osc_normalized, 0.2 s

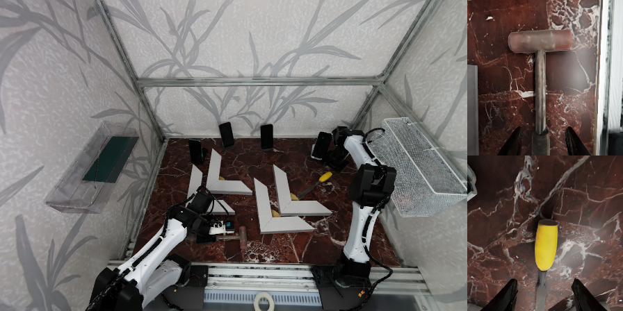R 446 -372 82, -1 -2 -100, -78 -63 2, 52. L 137 174 85, 1 -40 -92, -100 -1 -1, 42. Camera -89 80 892, 62 3 -79, 1 -100 -3

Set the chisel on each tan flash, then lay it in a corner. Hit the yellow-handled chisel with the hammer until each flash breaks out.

[0.004, -0.001, 0.008, 0.000, 0.000, 0.000, -0.14, -0.002, 0.001, -0.003, 0.000, 0.000, 0.000, 0.09]
